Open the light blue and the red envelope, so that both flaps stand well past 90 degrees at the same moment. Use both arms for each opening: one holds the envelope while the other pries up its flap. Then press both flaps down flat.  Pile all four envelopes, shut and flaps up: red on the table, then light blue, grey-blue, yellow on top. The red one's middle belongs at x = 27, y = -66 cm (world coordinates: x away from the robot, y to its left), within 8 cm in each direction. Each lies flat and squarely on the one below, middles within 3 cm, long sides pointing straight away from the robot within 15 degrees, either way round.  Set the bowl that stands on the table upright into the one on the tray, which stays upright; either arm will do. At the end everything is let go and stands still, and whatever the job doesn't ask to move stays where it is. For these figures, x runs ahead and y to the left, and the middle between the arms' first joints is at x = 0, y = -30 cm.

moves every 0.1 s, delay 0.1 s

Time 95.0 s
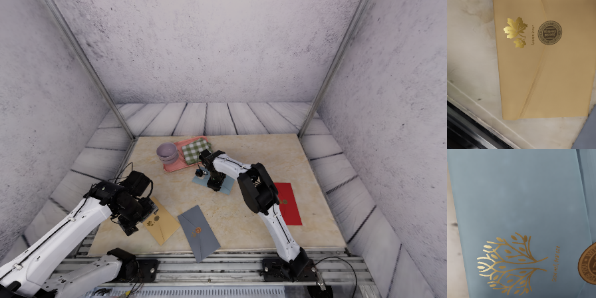C549 R487700357499600501535500594047 L420667299502600500567499574072

R504505497498500499495
R503505497498500498495
R503505497498500498495
R503505497498500499506
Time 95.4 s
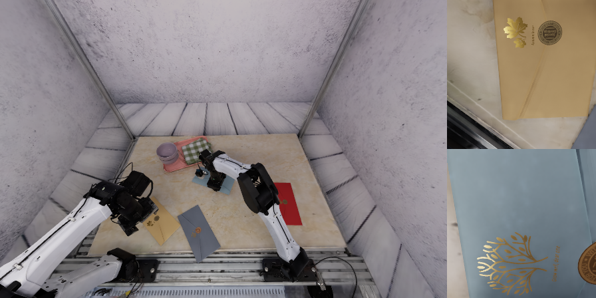C549 R487700357499600501536500593046 L420667299502600500567499574072

R504505497
R503505497
R503506497
R503506497
R503505497
R503505496
R503505496
R503506496
R503505497
R503506497
R503505497
R503499496
R503493496
R503482496
R503471497
R515461492498505499500
R524453491500511500500
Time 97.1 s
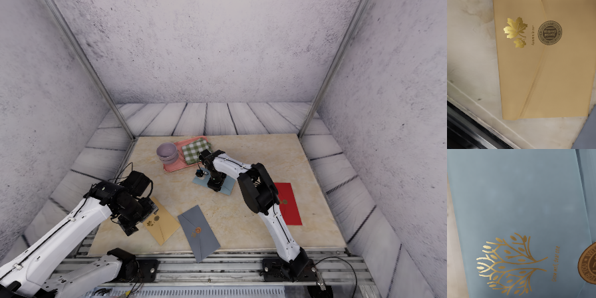C549 R488699356501600498536501593046 L420667299502600500567499574072

R536457488501516501500
R542460489503520502500
R537468493504519503500
R534476496505519504500
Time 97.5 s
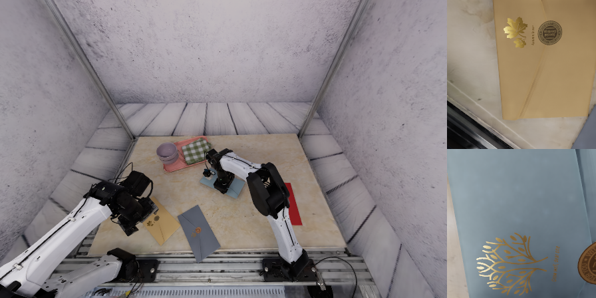C549 R500693349504600494549504587046 L420667299502600500567499574072

R532480496506519504500
R529480498506518504500
R529477499508519505500
R530477500508519505500
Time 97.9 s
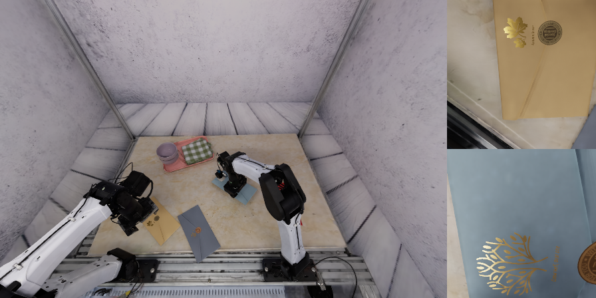C549 R513693343504600492564504577046 L420667299502600500567499574072

R529479499507518505500
R531480500507519504500
R532482499507519504500
R530483497507517503500
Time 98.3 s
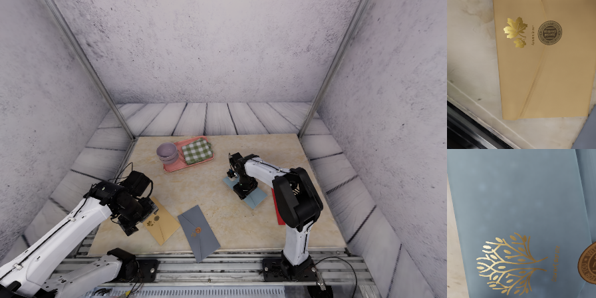C549 R524692339502600492577503563046 L420667299502600500567499574072

R531482497507518503500
R532482498508519503500
R530483498507517503500
R533484497507518502500
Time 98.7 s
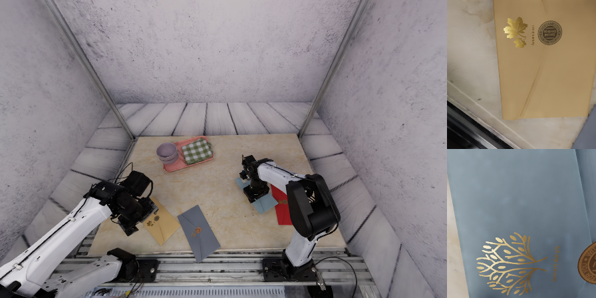C549 R536691334501600493588502548046 L420667299502600500567499574072

R534485497507518502500
R532486497506517502500
R534485497506517501500
R535485497507517501500
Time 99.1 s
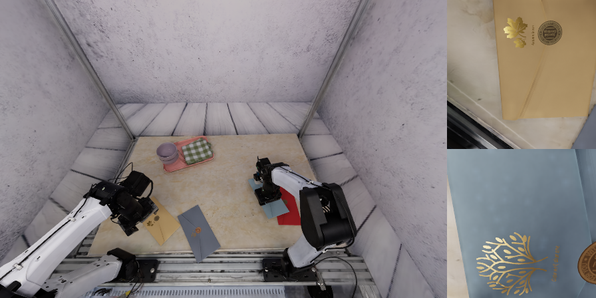C549 R548691329500600493595502530046 L420667299502600500567499574072

R533486496506516500500
R531490496506515500500
R527494499506513500500
R524497498506511500500
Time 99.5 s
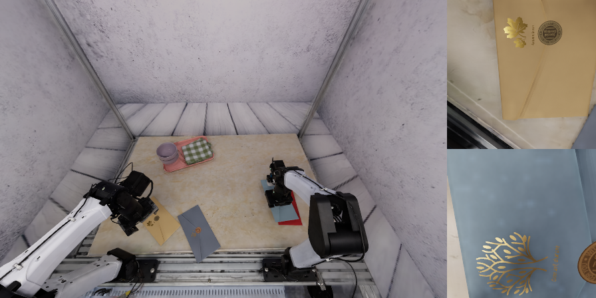C549 R558691325499600494599502513046 L420667299502600500567499574072

R521496502506509499500
R514493506507506499500
R509494509507504499500
R505497509507502499500
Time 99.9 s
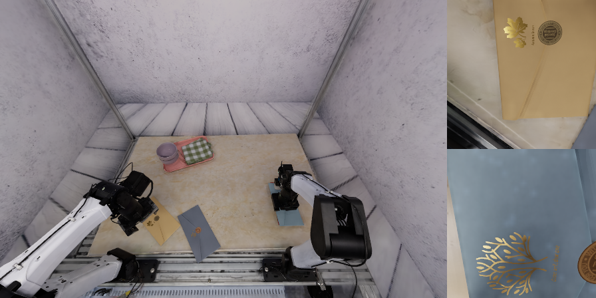C549 R564693321498600493600502504046 L420667299502600500567499574072

R504498509507501499500
R504499510506501499500
R505499511506501499500
R505499511506502499500
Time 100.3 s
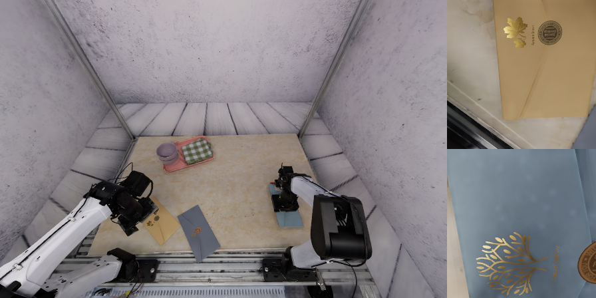C549 R564695321498600495600502503046 L420667299502600500567499574072

R505500509505501499500
R504499508504501499500
R504496508504501499500
R504494508504501499500
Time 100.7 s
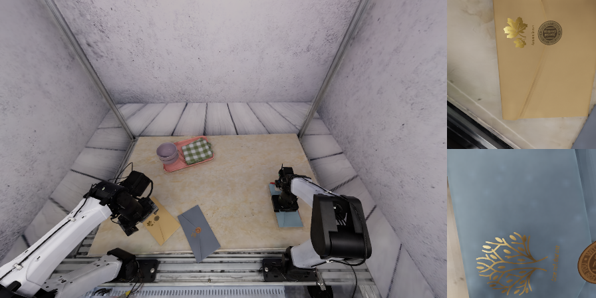C549 R564697322498600497600502503046 L420667299502600500567499574072

R504494508503501499500
R504494507503501499500
R503494507503501499500
R503494507503501500500
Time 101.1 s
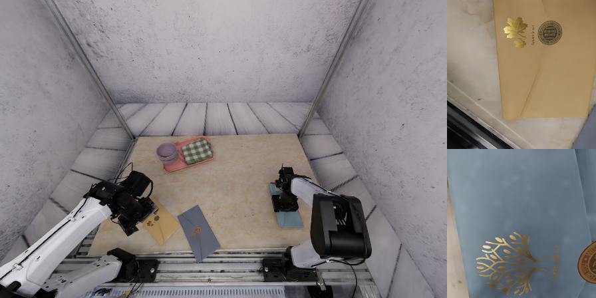C549 R565697322499600497600501502046 L420667299502600500567499574072

R502494507503500500500
R501494507503500500500
R500494507503499500500
R500495505
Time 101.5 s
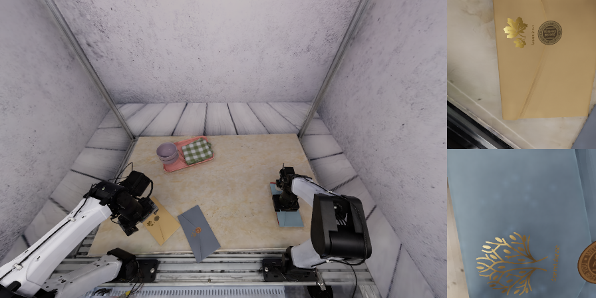C549 R565697323499600498600501501046 L420667299502600500567499574072

R499496503
R499497501
hold
hold
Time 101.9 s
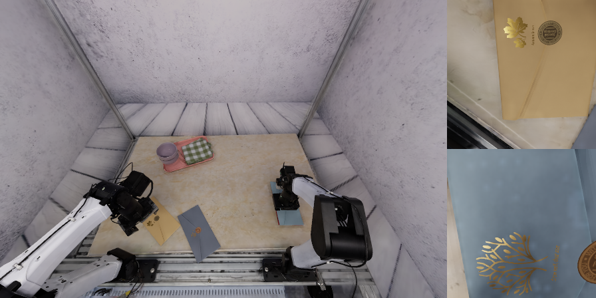C549 R566696324499600500600501501046 L420667299502600500567499574072

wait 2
R500503500 L494498509502505500500
R500506500 L489497518504511501500
R500509500 L481494531506519503500
R500511499 L478490542510526504500
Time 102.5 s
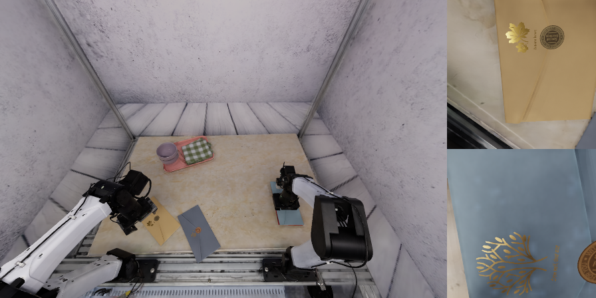C549 R566695324499600500600501501046 L418667300502600499569499572072

R500511497 L475487550512531505500
R499511495 L473487552513534506500
R499511492496500500514 L472488552513536508500
R499511491496500500514 L471488552513536509500
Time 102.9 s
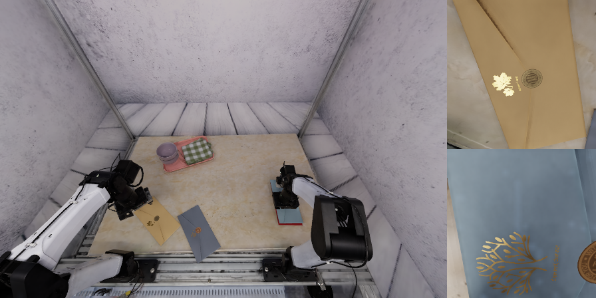C549 R566695326499600503600501502048 L411666312502600505584496554072

R500501491496500500509 L472487551513535510500
R500492491496500500500 L472486551513534511500
R490478488496499500500 L476487545512529510500
R481464487497497500500 L479489539511525509500
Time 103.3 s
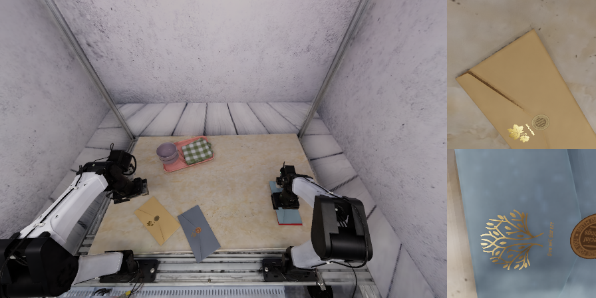C549 R566695325499600501600501502059 L403664325500599513596497526072

R461465482499494500513 L486491528509517507500
R446474473498493500513 L491492520507511505500
R438485463495493500507 L494492514506506504500
R438490461494495500500 L494492513506504503500
